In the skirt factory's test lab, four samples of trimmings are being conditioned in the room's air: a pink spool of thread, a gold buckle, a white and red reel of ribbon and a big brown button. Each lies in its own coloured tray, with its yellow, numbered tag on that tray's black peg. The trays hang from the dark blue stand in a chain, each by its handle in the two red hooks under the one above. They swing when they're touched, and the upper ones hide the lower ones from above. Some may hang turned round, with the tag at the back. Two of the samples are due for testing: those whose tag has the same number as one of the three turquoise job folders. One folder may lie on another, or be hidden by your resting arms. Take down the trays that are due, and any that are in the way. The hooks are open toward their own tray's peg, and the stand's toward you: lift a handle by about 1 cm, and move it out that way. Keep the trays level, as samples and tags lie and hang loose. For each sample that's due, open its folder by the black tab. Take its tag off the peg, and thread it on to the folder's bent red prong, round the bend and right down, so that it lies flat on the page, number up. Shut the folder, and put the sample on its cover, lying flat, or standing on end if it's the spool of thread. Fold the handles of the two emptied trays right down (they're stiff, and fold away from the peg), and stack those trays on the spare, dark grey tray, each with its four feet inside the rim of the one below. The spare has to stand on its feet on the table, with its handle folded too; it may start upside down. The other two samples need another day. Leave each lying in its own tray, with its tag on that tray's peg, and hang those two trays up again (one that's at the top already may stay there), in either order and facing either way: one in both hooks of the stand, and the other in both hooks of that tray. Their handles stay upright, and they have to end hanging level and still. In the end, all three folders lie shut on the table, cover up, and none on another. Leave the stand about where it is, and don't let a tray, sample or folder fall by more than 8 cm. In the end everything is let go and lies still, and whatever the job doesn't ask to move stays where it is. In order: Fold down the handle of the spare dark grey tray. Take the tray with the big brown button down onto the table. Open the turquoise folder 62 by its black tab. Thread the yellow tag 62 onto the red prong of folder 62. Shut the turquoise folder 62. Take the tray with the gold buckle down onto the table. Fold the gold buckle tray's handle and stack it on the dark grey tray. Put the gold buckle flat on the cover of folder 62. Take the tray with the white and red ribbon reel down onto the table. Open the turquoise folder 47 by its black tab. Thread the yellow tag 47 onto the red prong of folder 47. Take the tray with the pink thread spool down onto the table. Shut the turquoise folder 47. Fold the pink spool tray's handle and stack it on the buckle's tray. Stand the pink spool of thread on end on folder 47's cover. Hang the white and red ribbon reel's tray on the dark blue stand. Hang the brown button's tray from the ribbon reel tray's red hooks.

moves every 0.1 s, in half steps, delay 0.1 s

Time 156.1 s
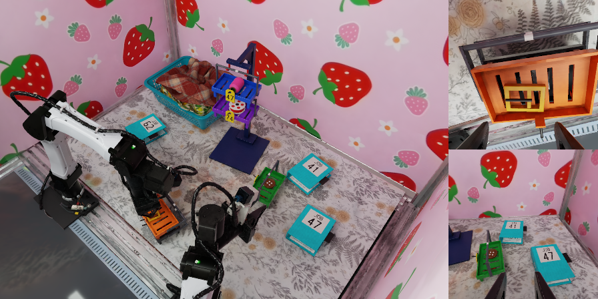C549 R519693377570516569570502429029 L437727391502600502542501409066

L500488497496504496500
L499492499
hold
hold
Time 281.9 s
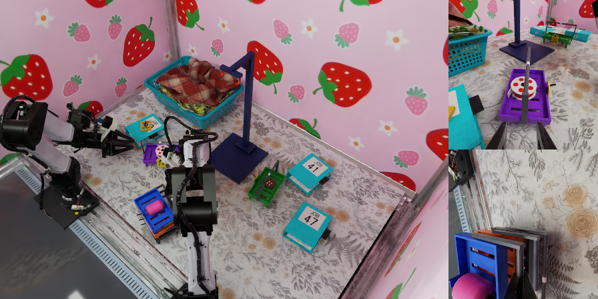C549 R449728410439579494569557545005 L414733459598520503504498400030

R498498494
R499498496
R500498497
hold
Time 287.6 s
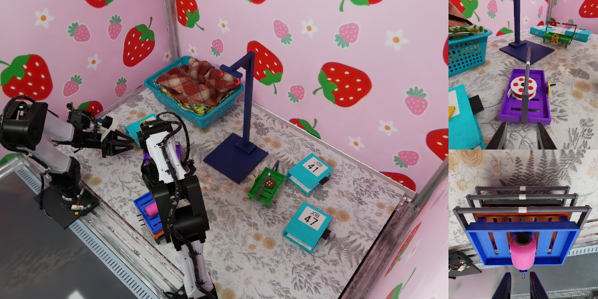C549 R448717398479597490554503416020 L414734459598520503504498400030

R499498499499498501530
R500506497499498501516
R500514497
R500520497
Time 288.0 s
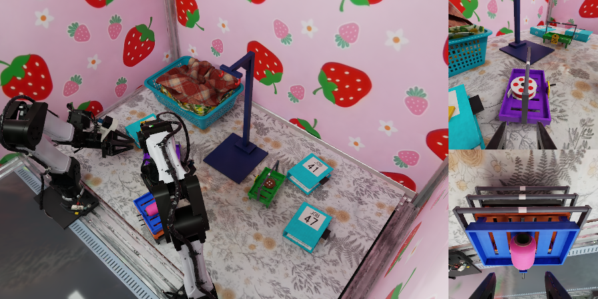C549 R448718398479597489554502416050 L414734459598520503504498400030

R499522499
R497522503
R497520503
R496516504
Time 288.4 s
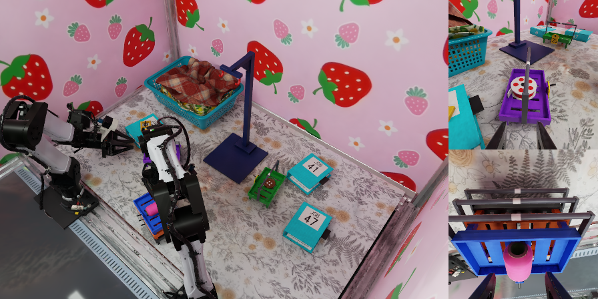C549 R448722397480597488554500416050 L414734459598520503504498400030

R496514504
R494512502
R494512502
R494512502
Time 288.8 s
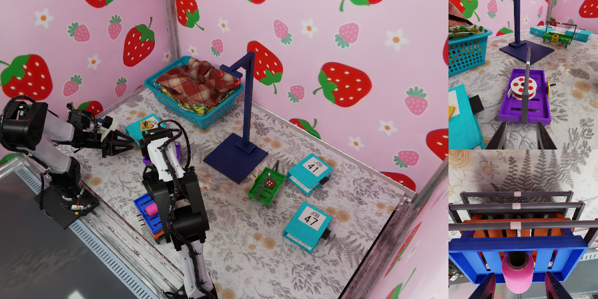C549 R448724397480597488554501416050 L414734459598520503504498400030

R494512502
R494512502
R493512501
R493510501
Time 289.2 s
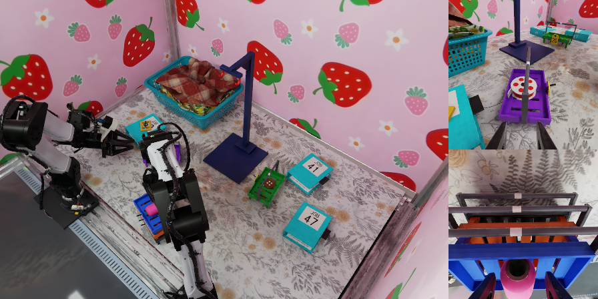C549 R448727396480597488554501416050 L414734459598520503504498400030

R494512500
R496506501
R497502503
R497498503
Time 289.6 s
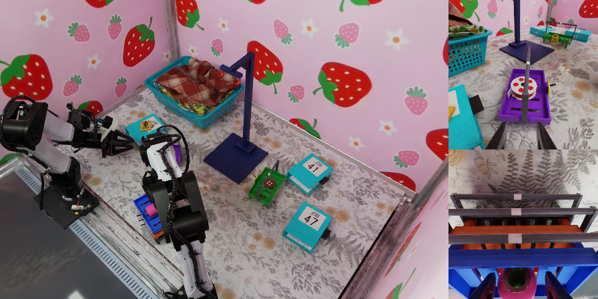C549 R447728396480597488555501416050 L414734459598520503504498400030

R497498503
hold
hold
R499498501501502501495
R500498500500502500495
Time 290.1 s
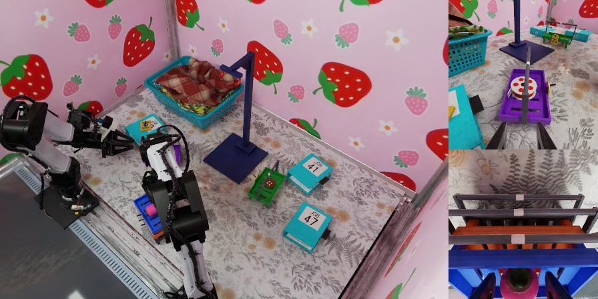C549 R447728397479597489554502416049 L414734459598520503504498400030

R500498500500502500492
R500498500500500500492
R500498500500500500492
R500498500500500500492
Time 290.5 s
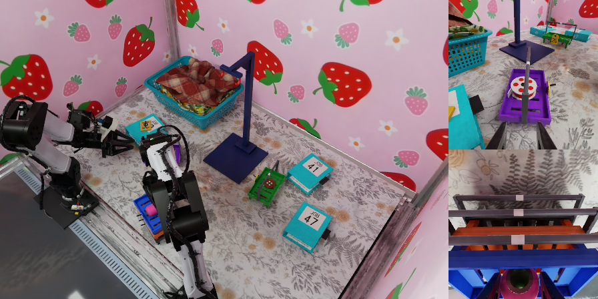C549 R447728397479597489554502416039 L414734459598520503504498400030

R500498500500500500492
R500498500500500500492
R500498500500500500492
R500498500500500500492
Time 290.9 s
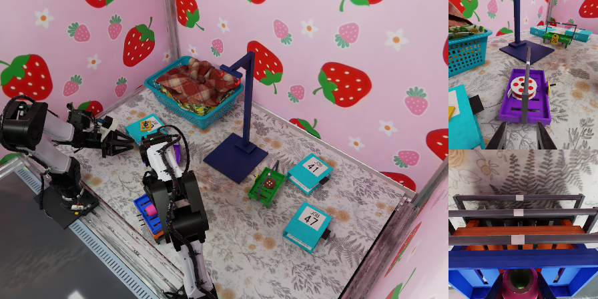C549 R447728397479597489554502416030 L414734459598520503504498400030

R500474500500500500495
R500450500500500500495
R520432498508502491506
R539428495512502481500
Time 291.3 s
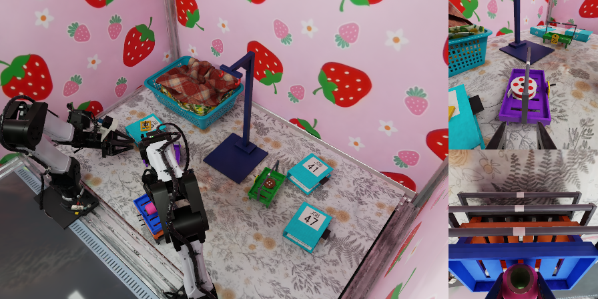C549 R447725397479597489554502416029 L414734459598520503504498400030

R569442484516504470500
R589450486519504462500
R583466491518504466500
R591478491515504463500
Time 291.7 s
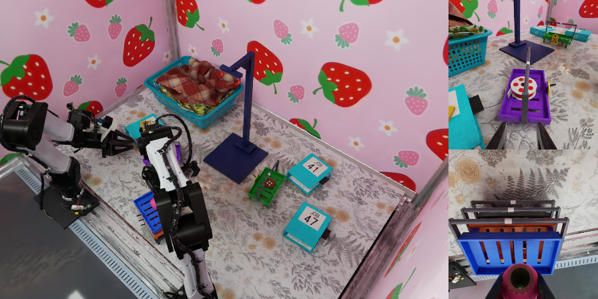C549 R455715396492600500554504416029 L414734459598520503504498400030

R601488491514506461500
R604490491515506463500
R608486492517504461500
R609484497519502462500
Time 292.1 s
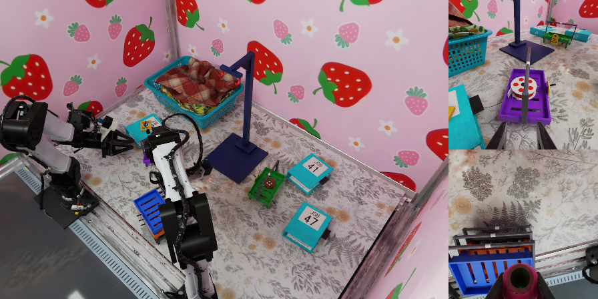C549 R466714394505600505551501414029 L414734459598520503504498400030

R612486500519500462500
R582490505516498470500
R582490508516498470500
R587492508517498468500
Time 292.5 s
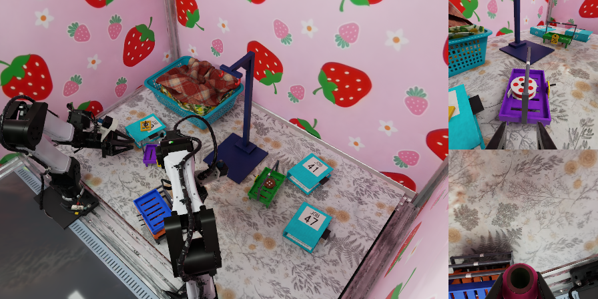C549 R479712391520597511549500413029 L414734459598520503504498400030

R603492505519500464500
R586488507519500470500
R586488512519498470500
R591492513519498467500
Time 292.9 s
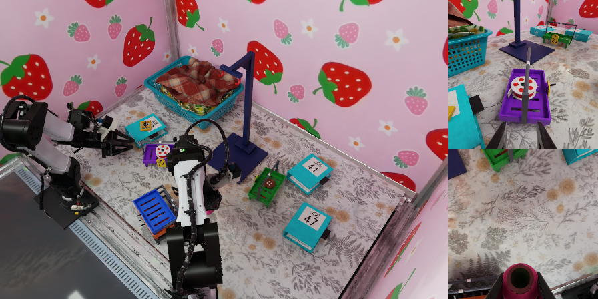C549 R492711389532593517548500412029 L414734459598520503504498400030

R604494509519500464500
R584488511517498468500
R584486516519498467500
R591488515519498464500
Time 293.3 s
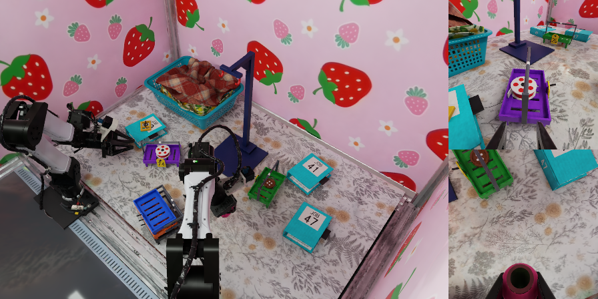C549 R503712388542588522547500412029 L414734459598520503504498400030

R606492511521500460500
R587486514519500467500
R587482519522498464500
R592484523523498463500
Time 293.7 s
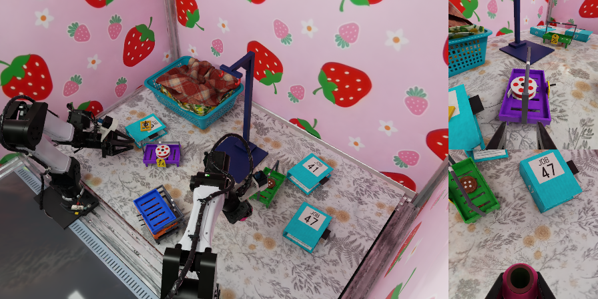C549 R515714387552581527546499411029 L414734459598520503504498400030

R605490513525500459500
R583480518520500466500
R575472524522498464500
R573470529523500466500
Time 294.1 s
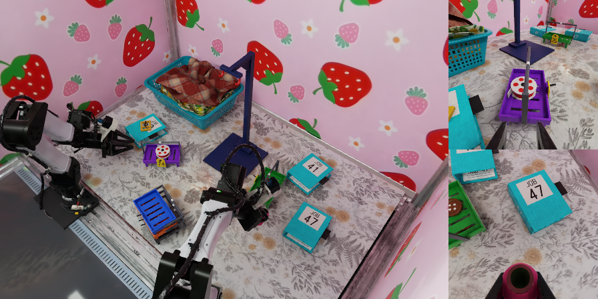C549 R526716385561573531546499411029 L414734459598520503504498400030

R580480518523502463500
R584480514523504463500
R580474518526502463500
R575468522526502463500
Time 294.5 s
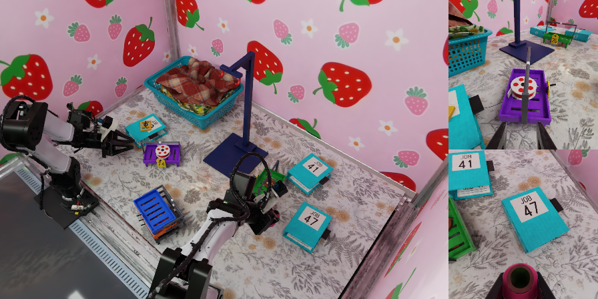C549 R534720384568566532545498411029 L414734459598520503504498400030

R569470524528500465500
R567474524526498466500
R564478521525498467500
R560474522526498466500
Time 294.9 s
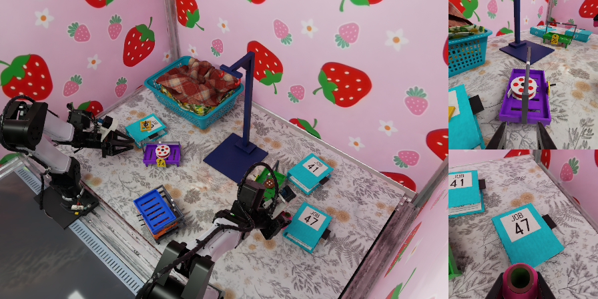C549 R542722383575556535543498410029 L414734459598520503504498400030

R545466524524498470500
R541464522523498472500
R541462520524500473500
R542468514523500474500
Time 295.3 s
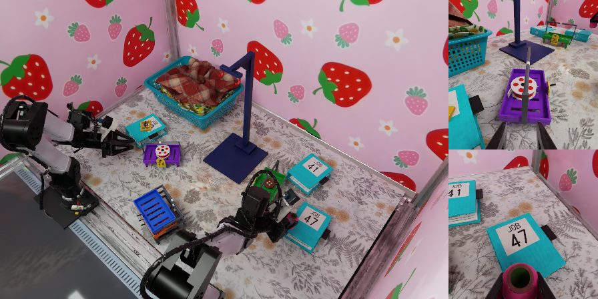C549 R547724384579548538544499410029 L414734459598520503504498400030

R533470513518500478500
R529464515518500478500
R529464515520500477500
R531470510518502478500
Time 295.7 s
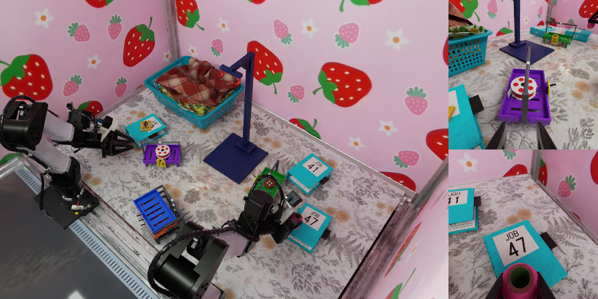C549 R550724384581543539544500410029 L414734459598520503504498400030

R532476506517502480500
R528468507518500478500
R524464509518500481500
R518462508517500483500
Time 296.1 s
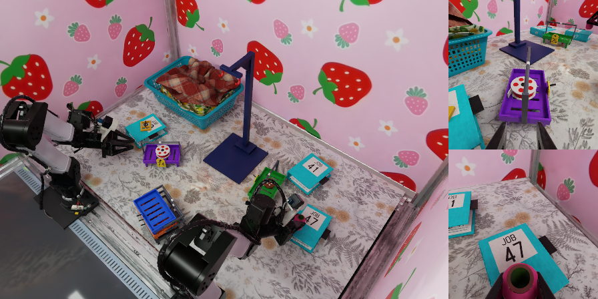C549 R552726384583539540543500410029 L414734459598520503504498400030

R516460509514500485500
R514466507512502487500
R514470504511502488500
R512472505510502491500
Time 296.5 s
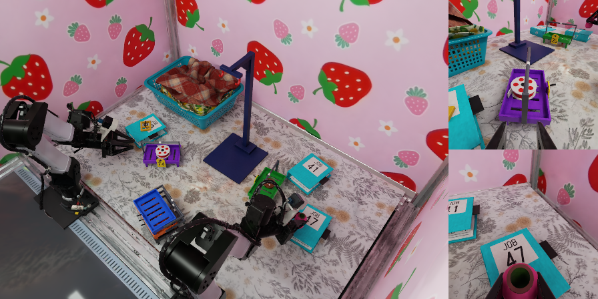C549 R553724385584535541544501410029 L414734459598520503504498400030

R510478502509502492500
R505482503507500493500
R503488503504500496500
R501496501
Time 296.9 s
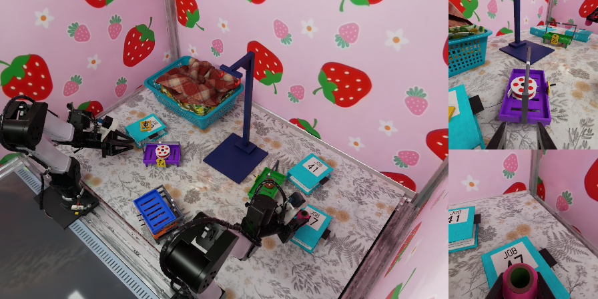C549 R554722385585531542543503410029 L414734459598520503504498400030

hold
hold
hold
R505508503
R512514505
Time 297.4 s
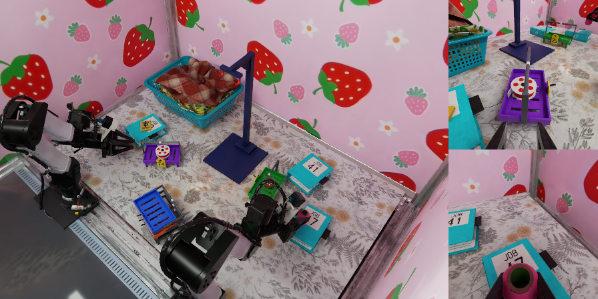C549 R554721385586530542543503410029 L414734459598520503504498400030

R518518508
R522510513
R523500517504498496500
R524492521506498495500
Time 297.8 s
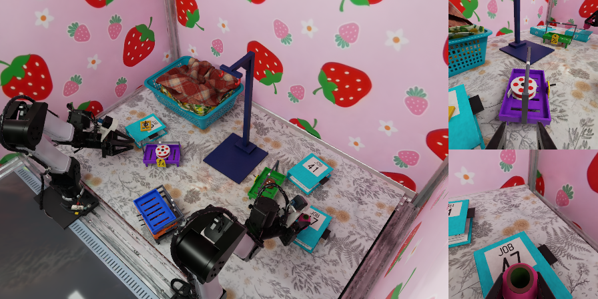C549 R556727385585534540542501409029 L414734459598520503504498400030

R526488523507498493500
R526486523507498493500
R524488521507498493500
R523488520507498493500
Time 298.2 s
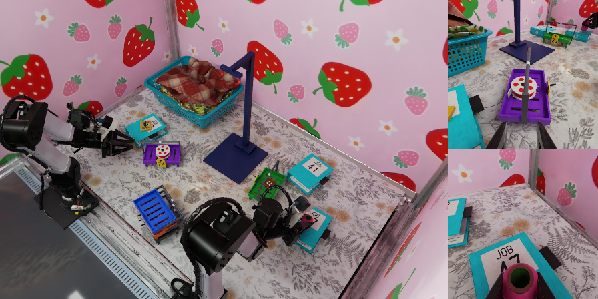C549 R559730386585534541543501410029 L414734459598520503504498400030

R520490520506498495500
R519490518506498495500
R519490518506498495500
R517494517504500496500
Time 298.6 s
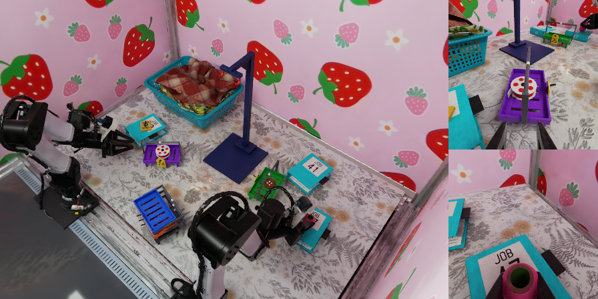C549 R561731387585532541543502410029 L414734459598520503504498400030

R513500515
R511504512
R508508509
R505512506
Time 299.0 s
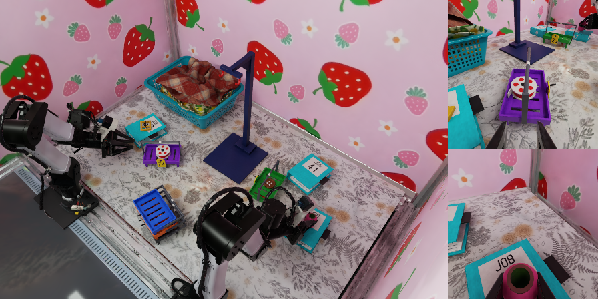C549 R562731388586530542543503410029 L414734459598520503504498400030

R505512506
R504512504
R503512503
R503512503
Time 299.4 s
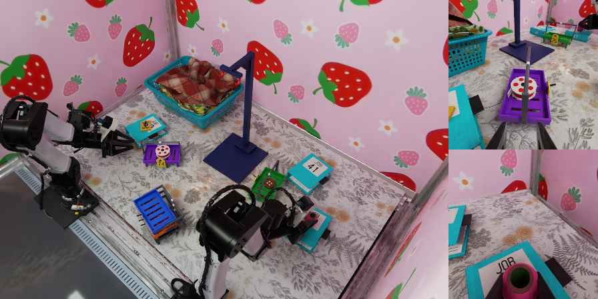C549 R562731389586528542543503410029 L414734459598520503504498400030

R503512503
R501512501
R500512500
R497512500
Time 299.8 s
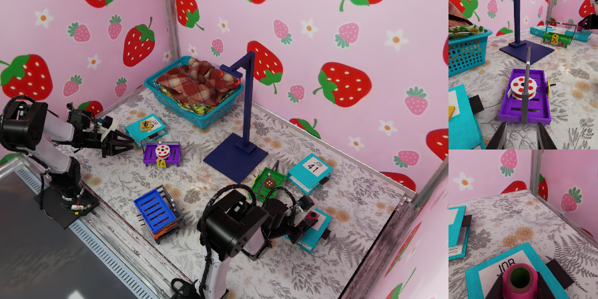C549 R563731389586528542543503410029 L414734459598520503504498400030

R497512500
R497512497
R496512498
R496512498
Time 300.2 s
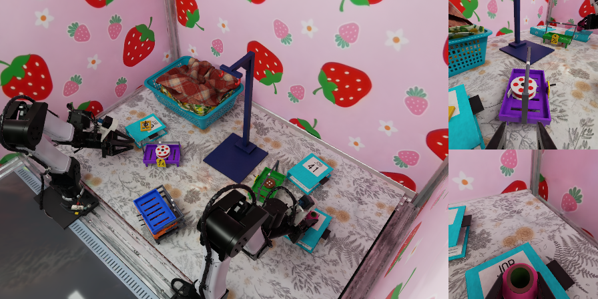C549 R563731389586529542543503410029 L414734459598520503504498400030

R496512498
R497512497
R497510497
R496510498
R497510497
R497510497497500503520 L500500500500500500505
R497510497497500503520 L500500500500500500505
R499502499500500500512
R504474504509500492500
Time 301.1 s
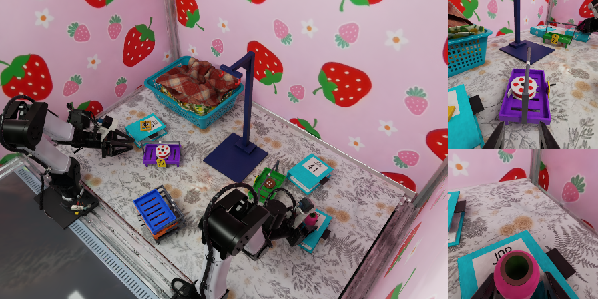C549 R562737388584537540543500410048 L414734459598520503504498400035

R505466506512500489500
R505466506512500489500
R492462499510500491500
R476460491509500492500
